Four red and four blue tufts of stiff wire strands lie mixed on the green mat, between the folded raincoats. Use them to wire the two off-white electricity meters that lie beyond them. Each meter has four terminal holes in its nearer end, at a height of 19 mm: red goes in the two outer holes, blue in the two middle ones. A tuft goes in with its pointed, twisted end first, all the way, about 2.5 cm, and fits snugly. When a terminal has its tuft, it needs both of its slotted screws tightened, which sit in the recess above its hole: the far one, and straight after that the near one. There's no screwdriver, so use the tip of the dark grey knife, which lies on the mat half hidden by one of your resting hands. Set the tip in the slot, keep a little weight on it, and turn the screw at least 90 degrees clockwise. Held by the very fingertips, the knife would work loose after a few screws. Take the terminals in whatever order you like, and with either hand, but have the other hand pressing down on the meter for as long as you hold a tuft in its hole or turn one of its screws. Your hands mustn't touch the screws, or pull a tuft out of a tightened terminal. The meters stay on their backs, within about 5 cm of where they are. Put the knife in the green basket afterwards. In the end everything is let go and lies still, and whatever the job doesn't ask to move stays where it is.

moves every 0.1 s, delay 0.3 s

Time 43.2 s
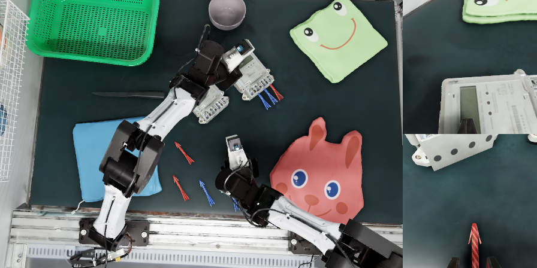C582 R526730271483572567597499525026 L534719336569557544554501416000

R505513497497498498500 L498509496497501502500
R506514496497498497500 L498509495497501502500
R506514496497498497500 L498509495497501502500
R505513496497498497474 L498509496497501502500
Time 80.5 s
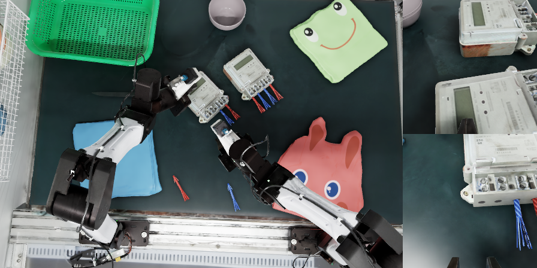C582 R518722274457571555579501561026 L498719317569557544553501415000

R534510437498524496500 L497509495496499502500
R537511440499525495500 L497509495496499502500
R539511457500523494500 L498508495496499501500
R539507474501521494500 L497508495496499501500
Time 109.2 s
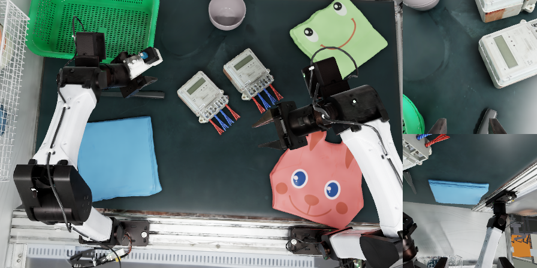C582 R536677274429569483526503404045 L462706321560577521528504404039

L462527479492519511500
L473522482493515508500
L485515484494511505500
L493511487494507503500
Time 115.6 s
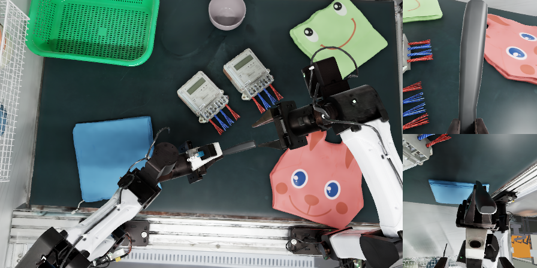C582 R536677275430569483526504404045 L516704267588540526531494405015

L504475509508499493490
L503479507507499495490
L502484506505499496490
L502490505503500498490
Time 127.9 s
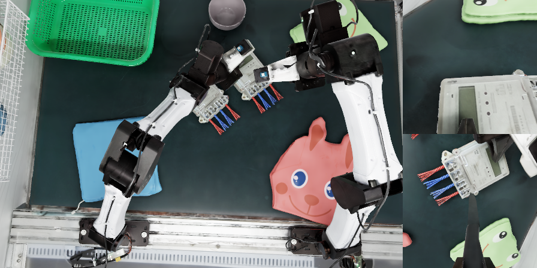C582 R558681317491596525481474595018 L534719336569557544553501415000

L498510495497500502500
R501498500 L498510495497500502500
R501498500 L498510495497500502500
R501498500 L498510495497500502500
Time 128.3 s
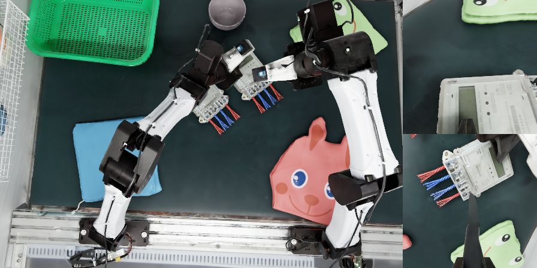C582 R558684318492597523481476595018 L534719336569557544553501415000

L498510495497500502500
L498510495497500502500
L498510495497500502500
L498510495497500502500
L498510495497500502500
L498510495497500502500
L498510495497500502500
L498510495497500502500
R500501500 L498510495497500502500
R500503500499500500490 L498510495497500502500
R500505500 L498510495497500502500
R500506500 L498510495497500502500
R500506501 L498510495497500502500
R500507500 L498510495497500502500
R500507499 L498510495497500502500
R500507499 L498510495497500502500
R500506499 L498510495497500502500
R499506499 L498510495497500502500
R499505499 L498510495497500502500
R499504499 L498510495497500502500
R499504499 L498510495497500502500
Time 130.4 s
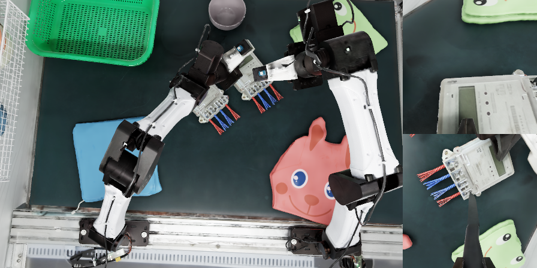C582 R559684318492597523482476595018 L534719336569557544553501415000

R499504499 L498510495497500502500
R499504499 L498510495497500502500
R499504499 L498509495497500502500
L498510495497500502500
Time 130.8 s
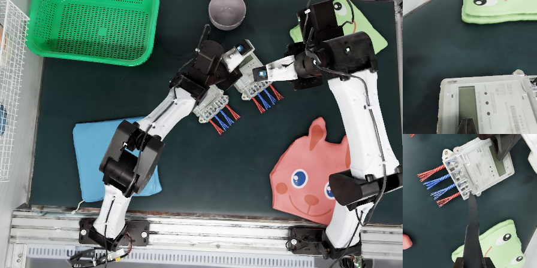C582 R559684318492597523482476595018 L534719336569557544553501415000

L498510495497500502500
L498510495497500502500
L498510495497500502500
L498510495497500502500
L498510495497500502500
L498510495497500502500
R500503500497507502490 L498510495497500502500
R500505501496515503490 L498510495497500502500
R499505501495535508490 L498510495497500502500
R499506502494552512490 L498510495497500502500
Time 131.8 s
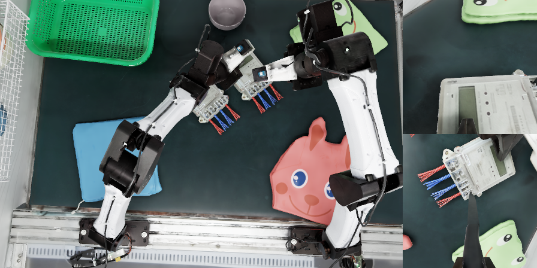C582 R559685318492597523484476596018 L534719336569557544553501415000

R499506501492566515490 L498510495497500502500
R500506501491574517490 L498510495497500502500
R500506500491578518490 L498510495497500502500
R499506501491580518490 L498510495497500502500
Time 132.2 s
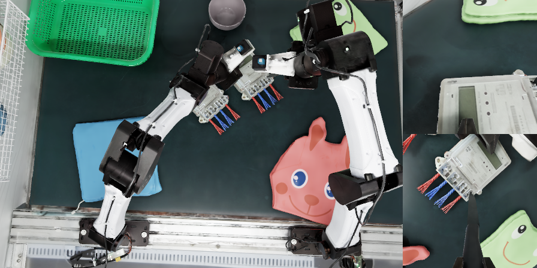C582 R559685318493597522523480595018 L534719336569557544553501415000

R499506501491582519490 L498510495497500502500
R499506500491582519490 L498510495497500502500
R499506500490583519490 L498510495497500502500
R499506500490582518490 L498510495497500502500
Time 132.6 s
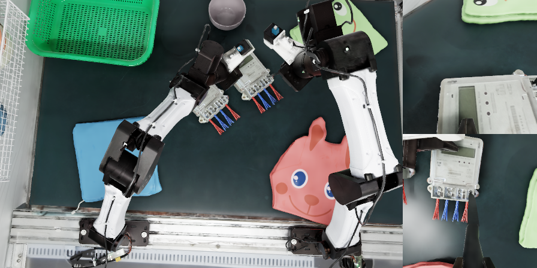C582 R559685317492598520589498546018 L534719336569557544553501415000

R499506500490582518490 L498510495497500502500
R499506501491583518490 L498510495497500502500
R499506502491583518490 L498510495497500502500
R499506502491583518490 L498510495497500502500
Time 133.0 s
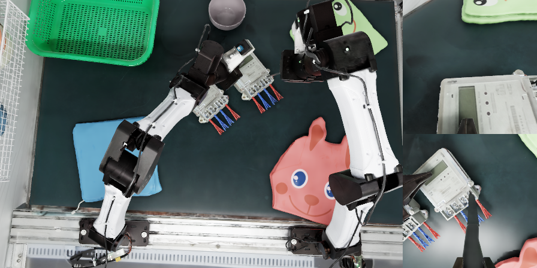C582 R559685317490597520594516470018 L534719336569557544553501415000

R499506501491580517490 L498510495497500502500
R499506501491578517490 L498510495497500502500
R500506501492563513490 L498510495497500502500
R499506501494549510490 L498510495497500502500
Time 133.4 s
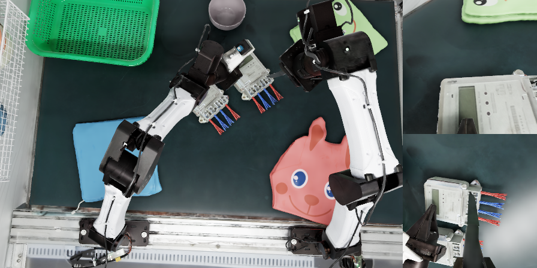C582 R558685317489597521550524417018 L534719336569557544553501415000

R499506502496531506490 L498510495497500502500
R500506501497518502490 L498510495497500502500
R501488497502509502490 L498510495497500502500
R502470492506504502490 L498510495497500502500
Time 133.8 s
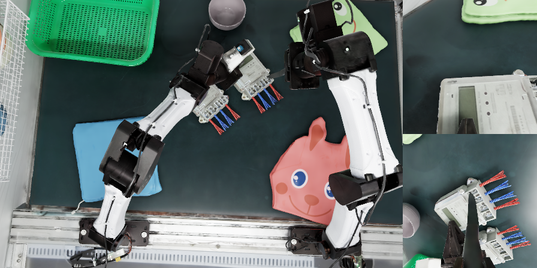C582 R558685317488597522495521402018 L534719336569557544553501415000

R502471492506502501490 L498509495497500502500
R502472493506501501490 L498510495497500502500
R502474494506501501490 L498510495497500502500
R502476495506500501490 L498510495497500502500
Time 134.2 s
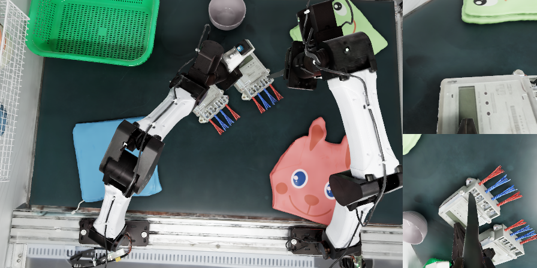C582 R558684317488597522490521403018 L534719336569557544553501415000

R502477496507494499490 L498510495497500502500
R501476498508488497490 L498510495497500502500
R502478499509471492490 L498510495497500502500
R502483499510455487490 L498510495497500502500
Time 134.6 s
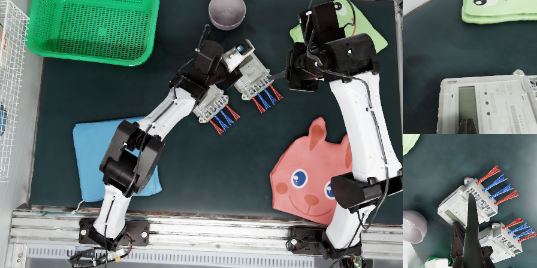C582 R558683315488597522490521403018 L534719336569557544553501415000

R502485499511438483490 L498510495497500502500
R503486500513427479490 L498510495497500502500
R504486499513420478490 L498510495497500502500
R504487500514416477490 L498510495497500502500
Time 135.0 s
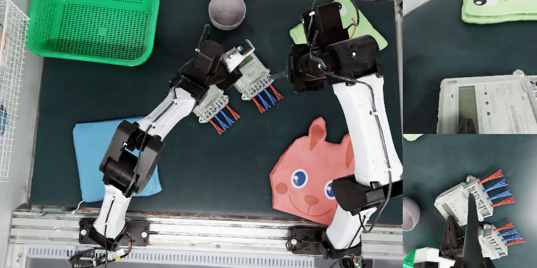C582 R558681315487597523523525406018 L534719336569557544553501415000

R505487499514415476490 L498510495497500502500
R505487500514414476490 L498510495497500502500
R505485501514413477490 L498510495497500502500
R505485502515413477490 L498510495497500502500
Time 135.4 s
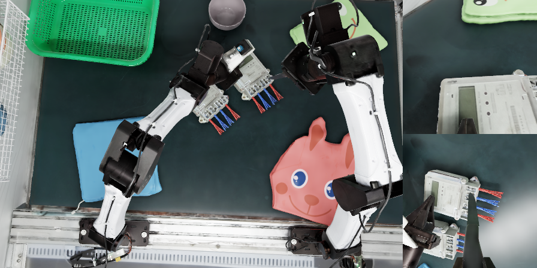C582 R559682314489597520585520452018 L534719336569557544553501415000

R504485503515412477490 L498510495497500502500
R504486503515412477490 L498510495497500502500
R505486504515413477490 L498510495497500502500
R505487504514413477490 L498510495497500502500
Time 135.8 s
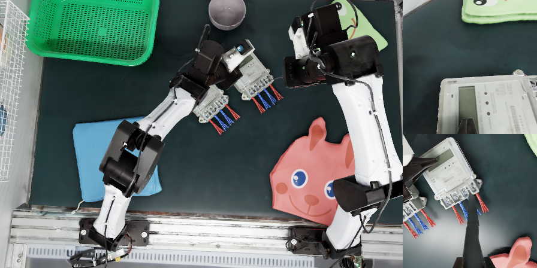C582 R559682313490598519590501543018 L534719336569557544553501415000

R504487504514419479490 L498510495497500502500
R504487504513425481490 L498510495497500502500
R503487504511442485490 L498510495497500502500
R503487504509456489490 L498510495497500502500
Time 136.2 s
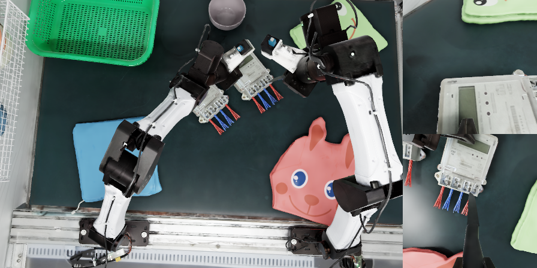C582 R559683314492598520531483594018 L534719336569557544553501415000

R503490505507473493490 L498510495497500502500
R503493506505484496490 L498510495497500502500
R502496507504491498490 L498510495497500502500
R502498507503495498490 L498510495497500502500
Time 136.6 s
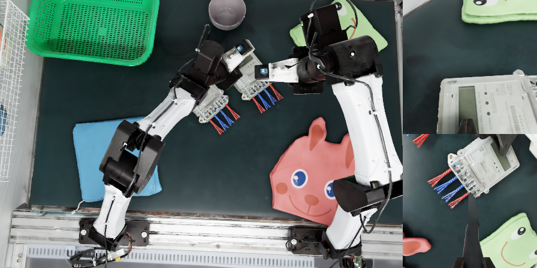C582 R559683314492598521490479597018 L534719336569557544553501415000

R502500508502497499490 L498510495497500502500
R502501508 L498510495497500502500
R502501508 L498510495497500502500
R502500508 L498510495497500502500
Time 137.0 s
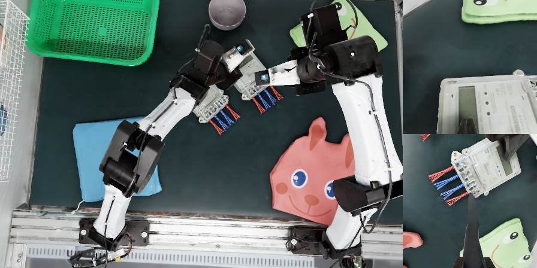C582 R559683314492598521484478596018 L534719336569557544553501415000

R502499507 L498510495497500502500
R502499507 L498510495497500502500
R502498506 L498510495497500502500
R501498505 L498510495497500502500
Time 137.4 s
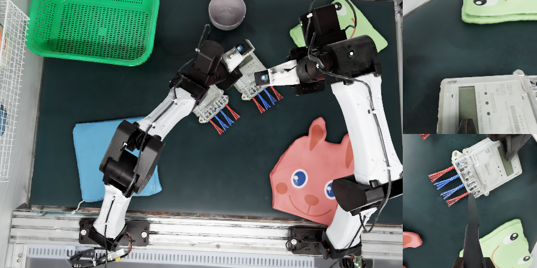C582 R559683314492598520483478596018 L534719336569557544553501415000

R500498503 L498510495497500502500
L498510495497500502500
L498510495497500502500
L498510495497500502500
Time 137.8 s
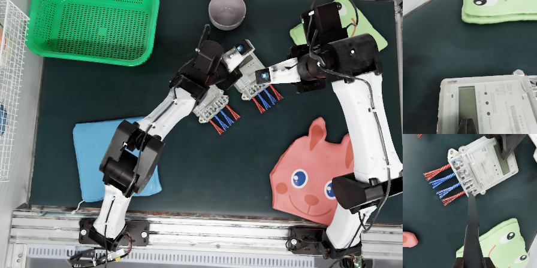C582 R560683316492597522482477596018 L534719336569557544553501415000

L498510495497500502500
L498510495497500502500
L498510495497500502500
R499500500 L498510495497500502500
R499501502 L498510495497500502500
R498501503 L498510495497500502500
R498502504 L498510495497500502500
R499501503 L498510495497500502500
R499501500 L498510495497500502500
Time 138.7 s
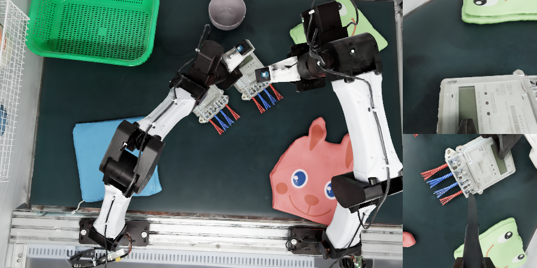C582 R559683317492597523482476595018 L534719336569557544553501415000

R500501498 L498510495497500502500
R500501497 L498510495497500502500
R500501498 L498510495497500502500
R500501498 L498510495497500502500
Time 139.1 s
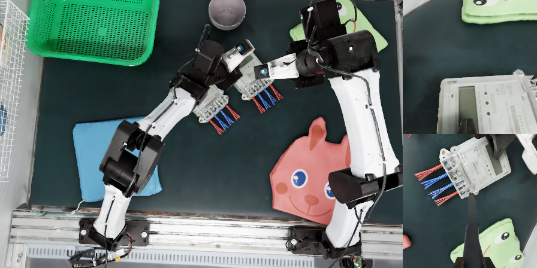C582 R559683318492597524482475595018 L534719336569557544553501415000

R500500498 L498510495497500502500
L498510495497500502500
L498510495497500502500
L498510495497500502500
L498510495497500502500
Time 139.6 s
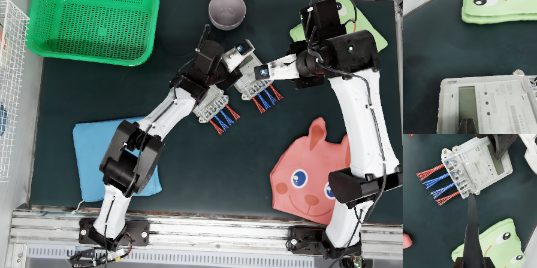C582 R559683318492597523482476595018 L534719336569557544553501415000

L498510495497500502500
L498510495497500502500
L498510495497500502500
L498510495497500502500
R499502501 L498510495497500502500
R498505502 L498510495497500502500
R498507503 L498510495497500502500
R499509503 L498510495497500502500
R499509502 L498510495497500502500
R499506502 L498510495497500502500
R500504501 L498510495497500502500
R500504502 L498510495497500502500
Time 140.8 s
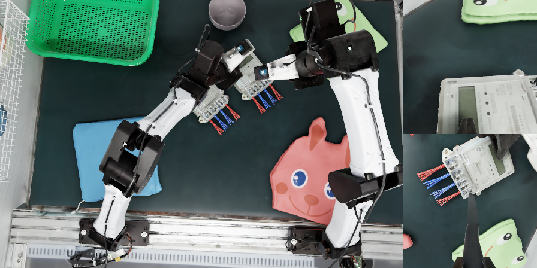C582 R559684318492597522482477596018 L534719336569557544553501415000

R500504502 L498510495497500502500
R499504501 L498510495497500502500
R499504501 L498510495497500502500
R500504501 L498510495497500502500
R500504501 L498510495497500502500
R500504501 L498510495497500502500
R500503501 L498510495497500502500
R500503501 L498510495497500502500
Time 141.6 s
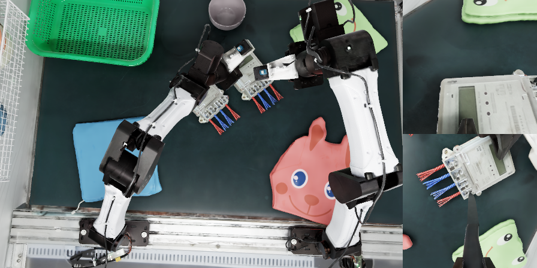C582 R559684318492597522482476596018 L534719336569557544553501415000

R500503501 L498510495497500502500
R500503501 L498510495497500502500
R500503501 L498510495497500502500
R499503501 L498510495497500502500
R499503501 L498510495497500502500
R500503501 L498510495497500502500
R499504501498512502490 L498510495497500502500
R498504500496523505490 L498509495497500502500
R498505499494541509490 L498510495497500502500
R497505499493554512490 L498510495497500502500
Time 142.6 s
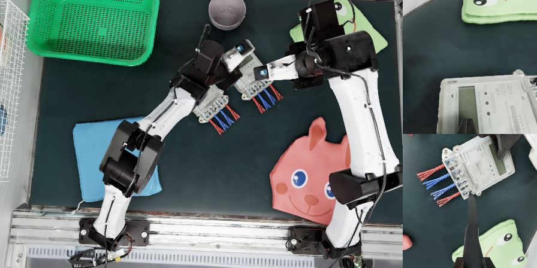C582 R559685318492597522487477596018 L534719336569557544553501415000

R498505499492563514490 L498510495497500502500
R498505498492567515490 L498510495497500502500
R498505499492562514490 L498510495497500502500
R498505499493555512490 L498509495497500502500
